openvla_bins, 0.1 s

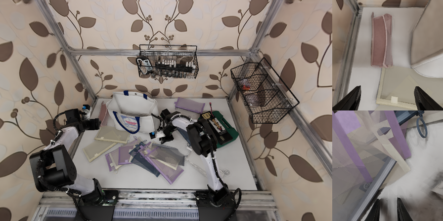R -29 204 969, -39 70 59, -36 -71 60, 23. L -457 76 914, 0 -7 100, 100 -1 0, 76. Camera 896, -1 -63 -78

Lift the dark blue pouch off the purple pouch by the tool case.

130 124 124 128 128 128 63 134 138 115 122 129 131 204
